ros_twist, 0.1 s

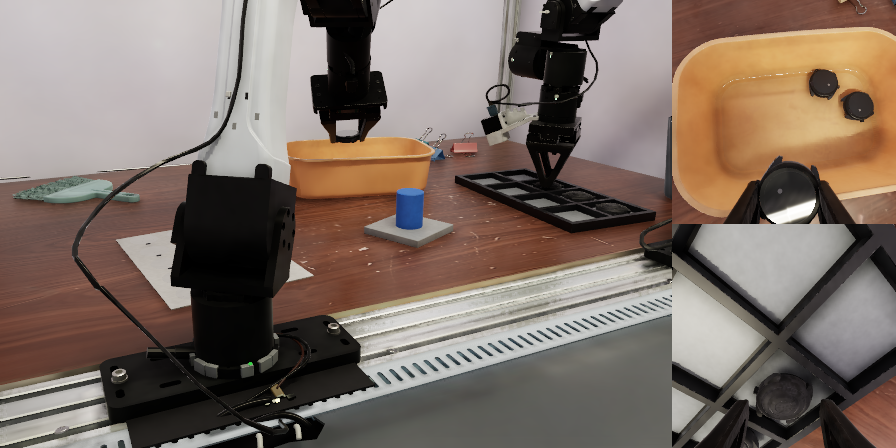R 292 -301 28, 3 -1 -100, 61 -79 2, 49. L 399 7 103, 54 -25 -80, -35 -93 6, 38. Camera -429 419 266, 86 -41 -32, -43 -90 0

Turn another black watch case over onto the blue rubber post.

right_twist: {linear: {x: 0.000, y: 0.000, z: 0.000}, angular: {x: 0.00, y: 0.00, z: 0.00}}
right_gripper: {position: 0.048}
left_twist: {linear: {x: 0.138, y: 0.005, z: -0.008}, angular: {x: -0.07, y: 0.05, z: 0.69}}
left_gripper: {position: 0.031}
